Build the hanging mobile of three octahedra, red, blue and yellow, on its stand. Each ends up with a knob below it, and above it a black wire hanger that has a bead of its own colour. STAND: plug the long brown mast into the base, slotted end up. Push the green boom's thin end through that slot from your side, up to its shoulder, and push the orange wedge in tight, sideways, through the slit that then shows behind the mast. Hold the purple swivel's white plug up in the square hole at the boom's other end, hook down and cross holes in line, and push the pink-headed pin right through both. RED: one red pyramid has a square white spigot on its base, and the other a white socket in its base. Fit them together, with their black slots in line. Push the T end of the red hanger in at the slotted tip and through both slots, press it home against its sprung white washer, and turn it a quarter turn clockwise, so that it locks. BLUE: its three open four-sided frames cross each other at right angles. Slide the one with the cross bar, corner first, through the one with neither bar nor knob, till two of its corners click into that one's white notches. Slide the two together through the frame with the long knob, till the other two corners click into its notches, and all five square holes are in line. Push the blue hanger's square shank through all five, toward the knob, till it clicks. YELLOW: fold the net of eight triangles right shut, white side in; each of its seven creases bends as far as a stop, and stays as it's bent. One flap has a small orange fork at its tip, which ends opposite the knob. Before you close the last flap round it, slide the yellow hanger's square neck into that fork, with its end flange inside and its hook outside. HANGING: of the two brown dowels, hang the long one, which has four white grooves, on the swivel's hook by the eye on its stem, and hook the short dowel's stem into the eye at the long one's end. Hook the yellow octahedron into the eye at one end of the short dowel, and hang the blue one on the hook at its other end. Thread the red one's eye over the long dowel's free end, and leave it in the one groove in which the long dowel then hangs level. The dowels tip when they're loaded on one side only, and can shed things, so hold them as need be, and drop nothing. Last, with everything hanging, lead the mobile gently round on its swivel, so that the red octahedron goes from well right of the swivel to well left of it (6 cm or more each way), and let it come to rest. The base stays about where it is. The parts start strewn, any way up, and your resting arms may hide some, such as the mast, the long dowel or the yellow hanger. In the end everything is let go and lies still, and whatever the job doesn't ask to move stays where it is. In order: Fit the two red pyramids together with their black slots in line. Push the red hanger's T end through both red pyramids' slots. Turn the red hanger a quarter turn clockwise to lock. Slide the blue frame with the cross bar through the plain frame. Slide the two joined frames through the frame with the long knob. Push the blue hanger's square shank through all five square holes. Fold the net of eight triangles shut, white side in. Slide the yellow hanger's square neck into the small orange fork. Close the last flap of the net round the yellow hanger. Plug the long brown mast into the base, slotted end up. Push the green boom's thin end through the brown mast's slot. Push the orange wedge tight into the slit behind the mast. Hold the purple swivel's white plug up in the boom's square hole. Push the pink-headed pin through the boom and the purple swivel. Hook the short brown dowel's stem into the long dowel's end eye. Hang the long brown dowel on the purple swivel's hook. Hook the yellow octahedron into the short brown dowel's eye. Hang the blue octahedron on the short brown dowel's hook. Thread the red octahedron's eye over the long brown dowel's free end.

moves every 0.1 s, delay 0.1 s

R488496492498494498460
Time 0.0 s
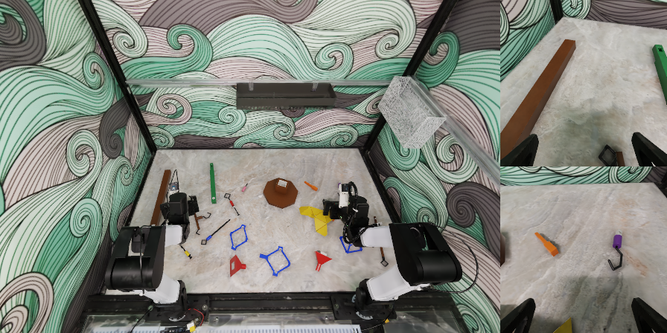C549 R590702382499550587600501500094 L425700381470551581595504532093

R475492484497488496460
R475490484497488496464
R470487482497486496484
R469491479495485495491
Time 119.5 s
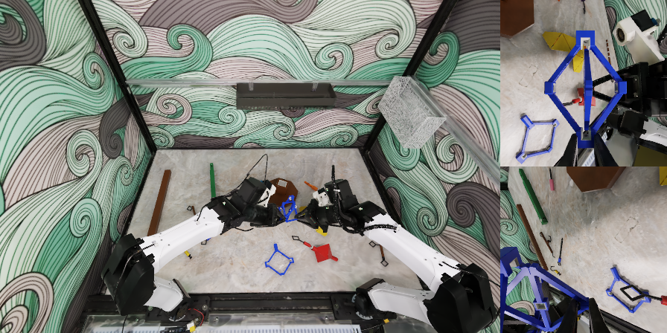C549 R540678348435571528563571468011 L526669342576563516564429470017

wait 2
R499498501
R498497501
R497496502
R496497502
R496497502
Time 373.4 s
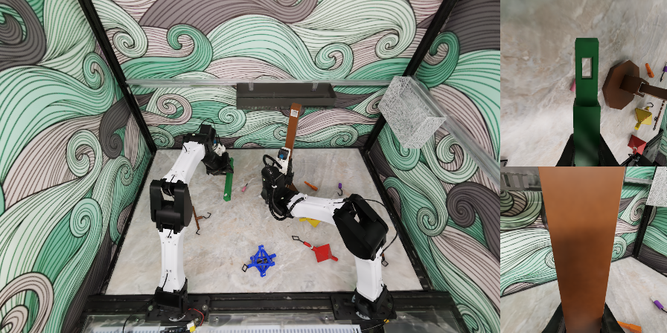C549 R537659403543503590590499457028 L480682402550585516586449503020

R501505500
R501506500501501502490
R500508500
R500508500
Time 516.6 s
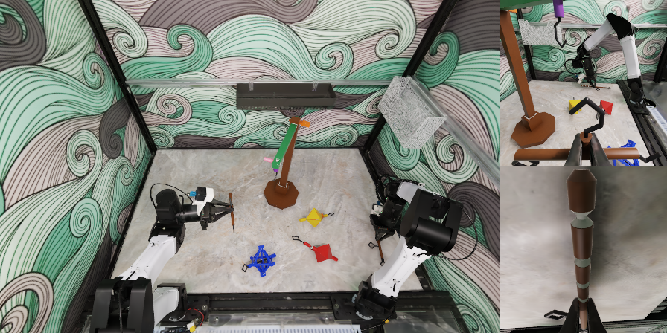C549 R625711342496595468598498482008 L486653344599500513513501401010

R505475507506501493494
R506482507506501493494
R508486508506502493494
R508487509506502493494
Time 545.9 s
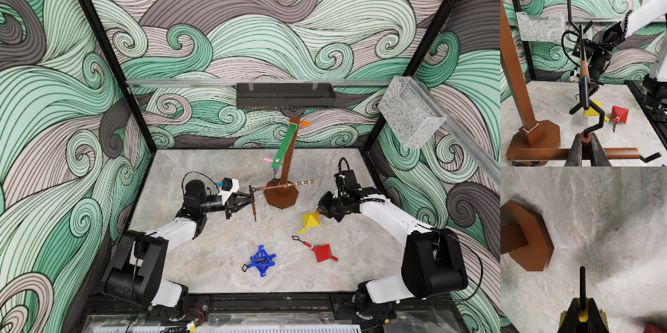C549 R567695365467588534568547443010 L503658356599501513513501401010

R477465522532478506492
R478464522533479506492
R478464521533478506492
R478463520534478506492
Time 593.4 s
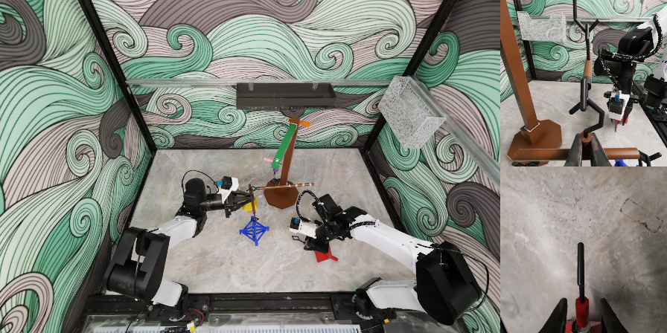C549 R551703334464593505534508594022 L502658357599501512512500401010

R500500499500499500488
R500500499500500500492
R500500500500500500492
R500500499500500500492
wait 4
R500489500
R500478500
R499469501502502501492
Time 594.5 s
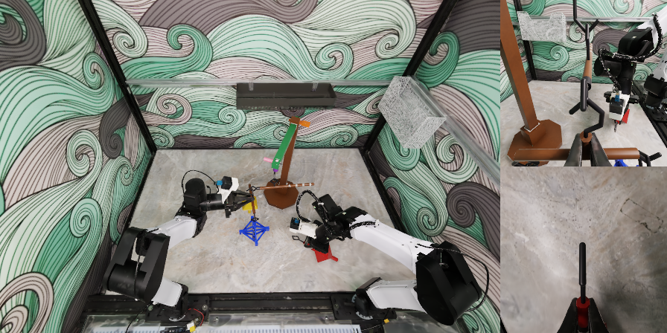C549 R551703334464593504534509594010 L502658357599501512512500401010

R497461504505504502492
R495464505508509503492
R495470504510513504492
R495476506511517505492
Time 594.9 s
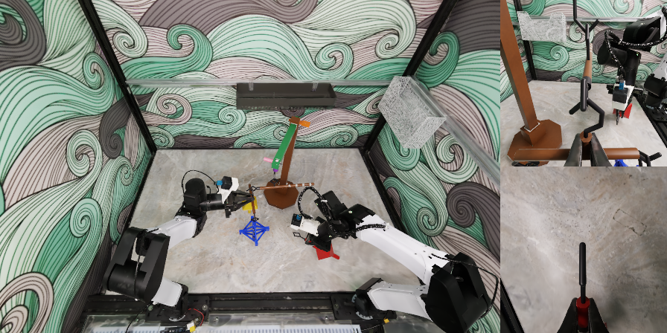C549 R550695334463592510537505593010 L502658357599501512512500401010

R495479508513520506492
R495483511514523506492
R494483514515524507492
R493480517517525508492
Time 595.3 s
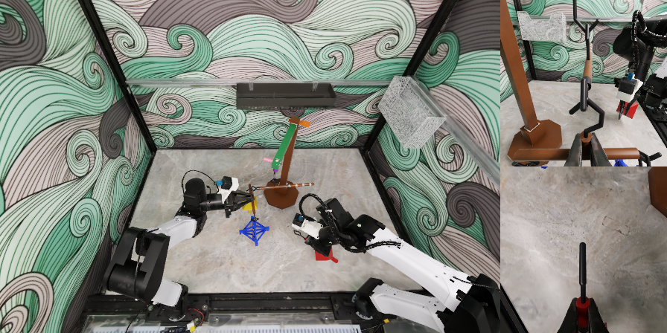C549 R549691332463589525550496587010 L502658357599501512512500401010

R493478519518525509492
R493476520518526510492
R493475521519526511492
R493474521519527511492
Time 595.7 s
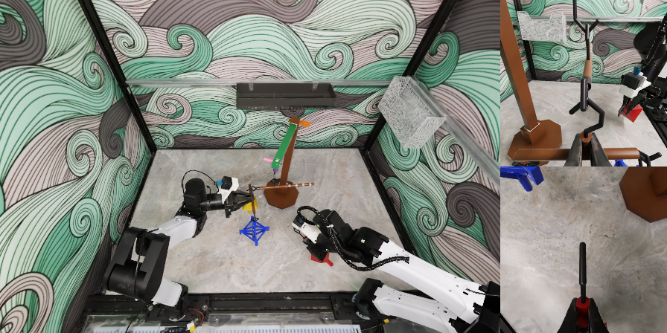C549 R547688332466584543565488575010 L502658357599501512512500401010

R494473521520527511492
R495471521521528512492
R496470521521528512492
R502467522522527513492
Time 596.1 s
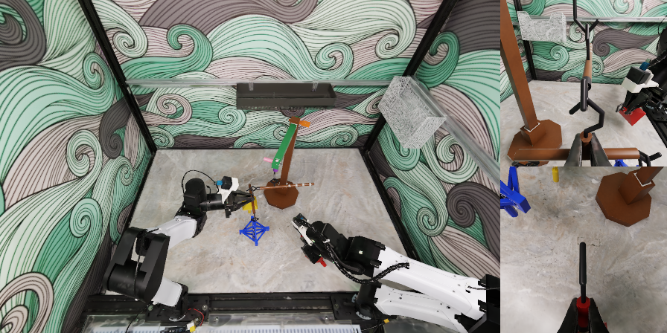C549 R545685334472575560578481560010 L502658357599501512512500401010

R506464524523526513492
R513460526525525514492
R517456526526522514492
R521453525527521515492
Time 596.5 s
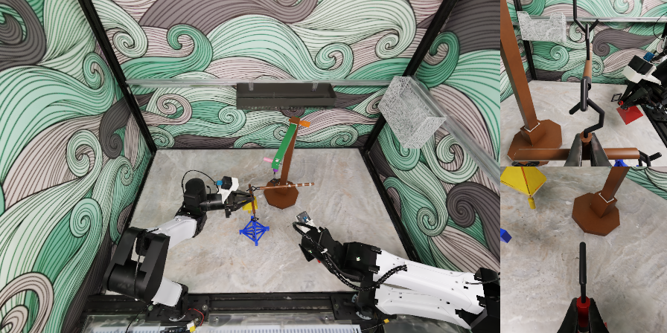C549 R546680337481562576588477541010 L502658357599501512512500401010

R523451525527520514492
R523451524527520514492
R523452523527520513492
R524451522527520513492
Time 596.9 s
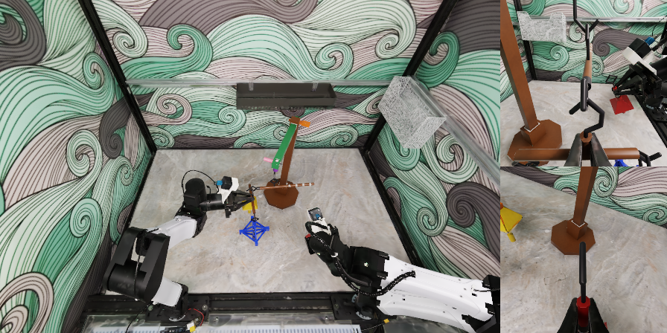C549 R552672342488543589595478524010 L502658357599501512512500401010

R526450522527520513492
R524450523526518513492
R522452523524517513492
R515456526521514511492
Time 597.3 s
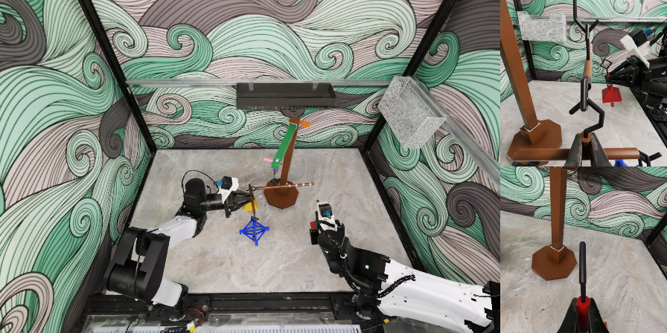C549 R557665348498524597598481506010 L502658357599501512512500401010

R509459528518511511492
R505466521513507509492
R500471518510504508492
R497472516509502508492
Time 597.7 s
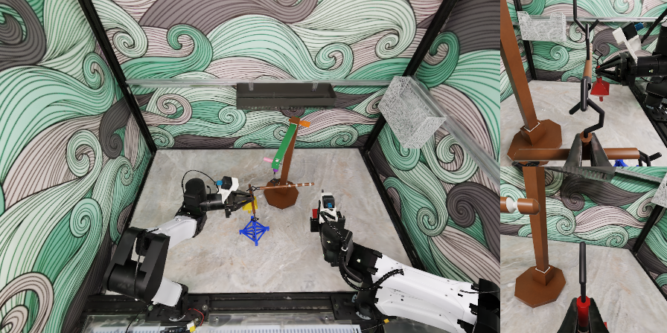C549 R560660355507514599598483495010 L502658357599501512512500401010

R495474518508502508492
R496473514508501509492
R493469510509501510492
R492467508509501511492
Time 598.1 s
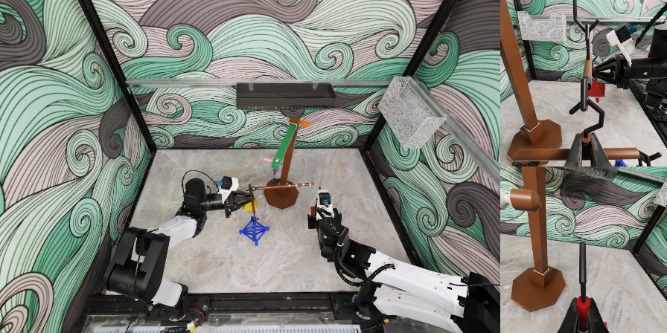C549 R559662358507514599598481495010 L502658357599501512512500401010

R490469508509501510492
R492470507508502509492
R491471505508502509492
R490471504508502509492
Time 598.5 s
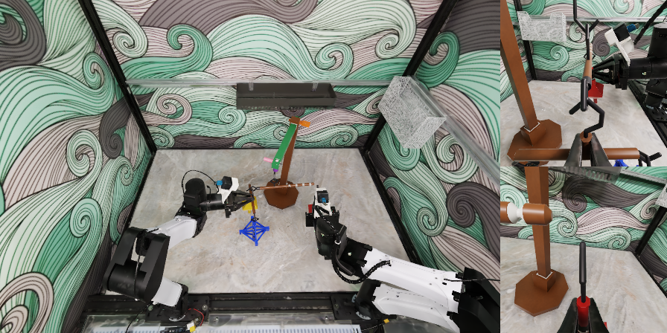C549 R557661360507514599598482496010 L502658357599501512512500401010

R493471503508502509492
R497472503508503509492
R500471503508504510492
R500471504508503509492
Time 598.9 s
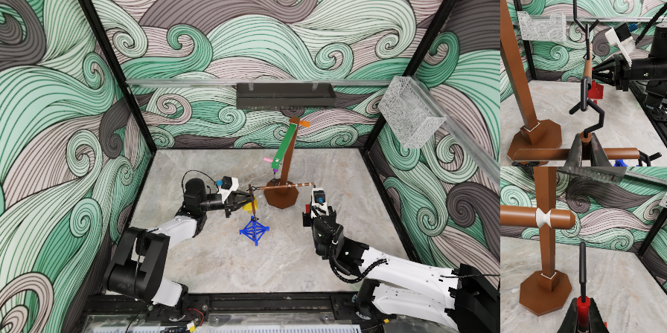C549 R555661360506513599598482497010 L502658357599501512512500401010

R500472504508503509492
R500472504508503509492
R501476503507503508492
R501484502504502506492
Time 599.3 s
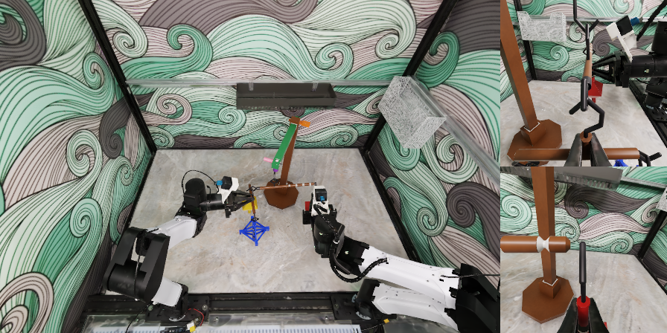C549 R554657360507509599599487495010 L502658357599501512512500401010

R501493501502501503492
hold
hold
hold
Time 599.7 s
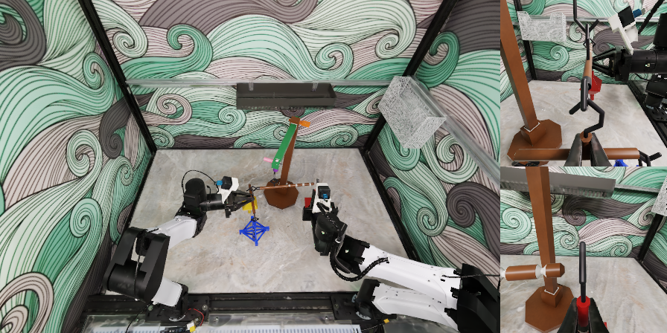C549 R554653361508506599599491493010 L502658357599501512512500401010

R500502500
R500502500
R500502500
R500502499
R499502499
R500502499
R500502500
R498502500
R495501499501498500492
R494501499
R493502499501497500492
R491503499501497499492
R491504499501496499492
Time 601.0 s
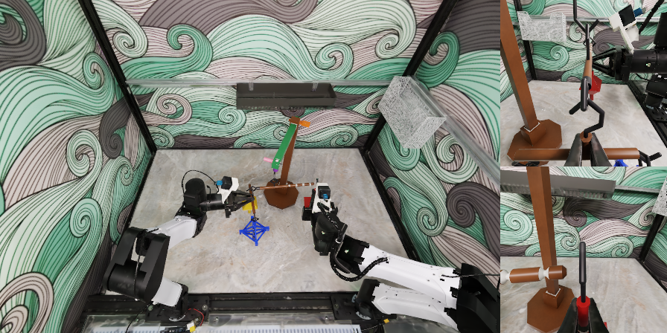C549 R554653361507506600600493493010 L502658357599501512512500401010

R489505499501497499492
R488505499
R486506498
R487504498
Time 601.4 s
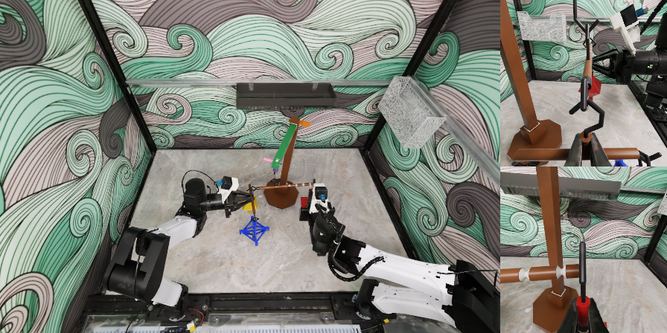C549 R551653361504505600600493496010 L502658357599501512512500401010

R488501499
R489498499
R492496500
R492493500
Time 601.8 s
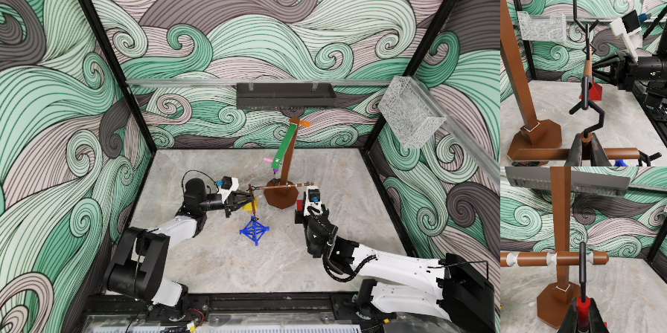C549 R547656360503506600599490498010 L502658357599501512512500401010

R492493500502502502492
R491494500
R491495500
R492496500
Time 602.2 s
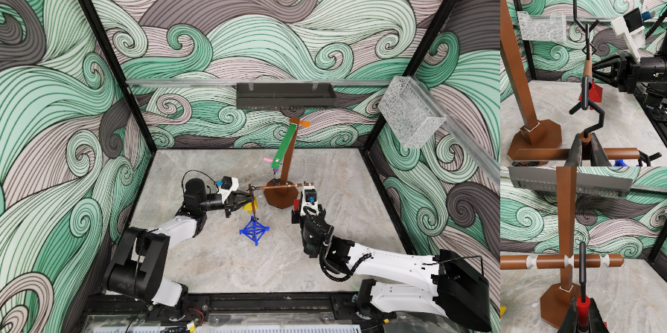C549 R544656360503506600599490497010 L502658357599501512512500401010

R494495500
R496495499
R498495499
R498495500
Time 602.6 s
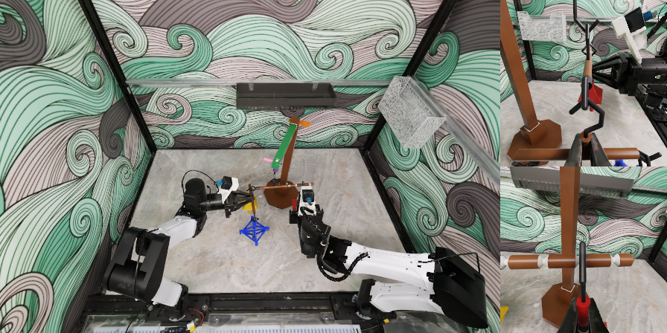C549 R543656360504506600599490497010 L502658357599501512512500401010

R498495500
R498495500
R498496500
R499498500
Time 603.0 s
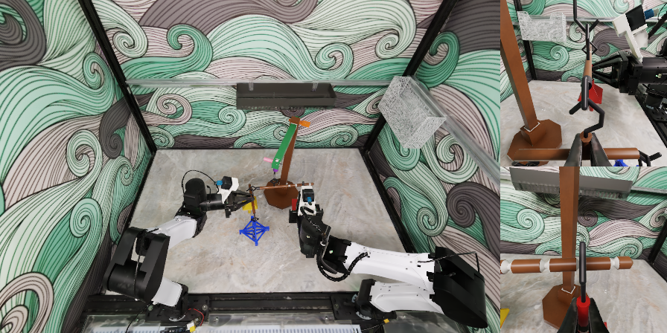C549 R543655360504505600600491496010 L502658357599501512512500401010

hold
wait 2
R499503500
R498505501500499501492
R498506501502499502492
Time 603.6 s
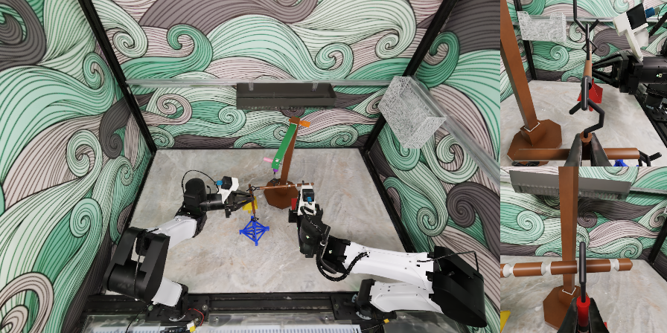C549 R542655360505504600600492496010 L502658357599501512512500401010

R499506501503499502492
R501506501505500501492
R504508501506500500492
R505507500504500498492
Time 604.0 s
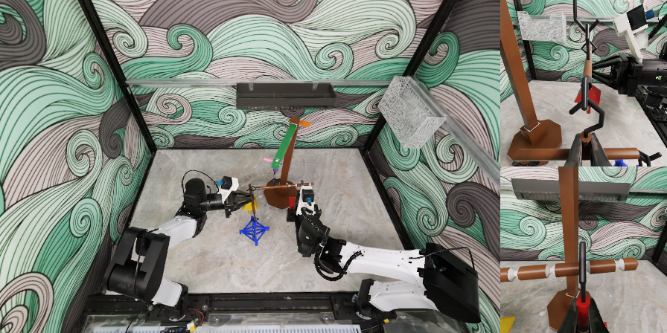C549 R541655361504501600600497496010 L502658357599501512512500401010

R505504500503500498492
R504501499
R504504499
R504508500499500496492
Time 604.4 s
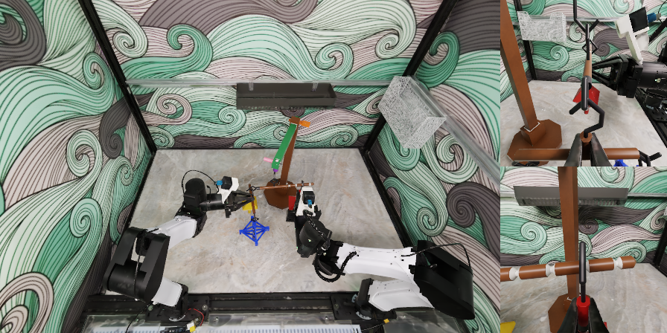C549 R541654361504496600600499496010 L502658357599501512512500401010

R504509500498500496492
R503508500498500496492
R502506500
R501504500
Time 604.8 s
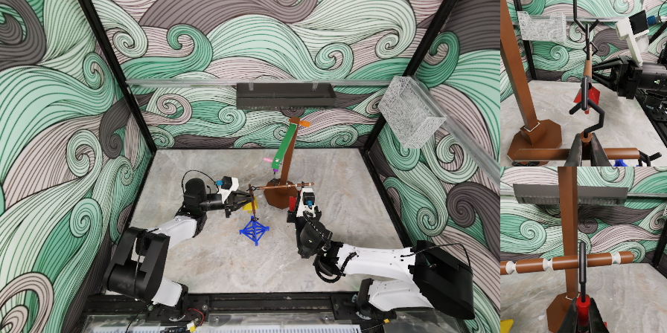C549 R542655361504497600600497495010 L502658357599501512512500401010

R501503500
hold
hold
hold
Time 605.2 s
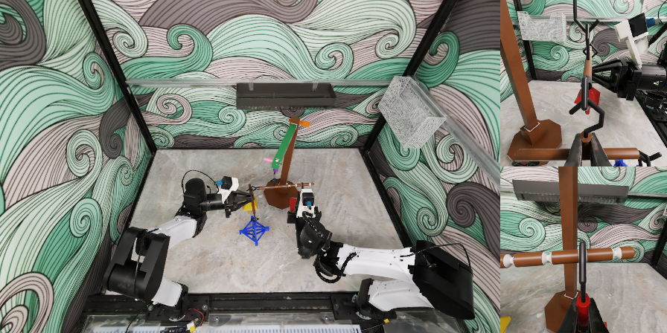C549 R542656361505498600600495495010 L502658357599501512512500401010

hold
hold
hold
hold
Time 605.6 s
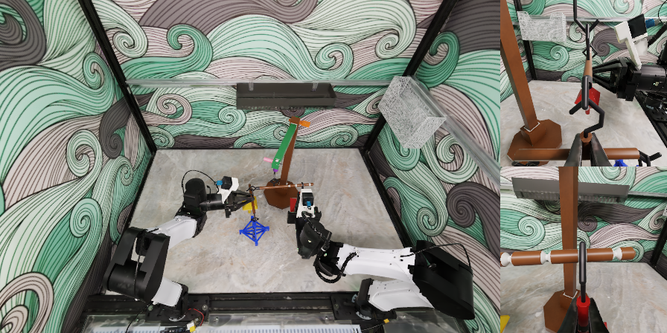C549 R542657361505498600600494495010 L502658357599501512512500401010

R501498500501500501520 L500500500500500500522
R500499500501500501520 L500500500500500500522
R500499500501500501516 L500500500500500500518
hold
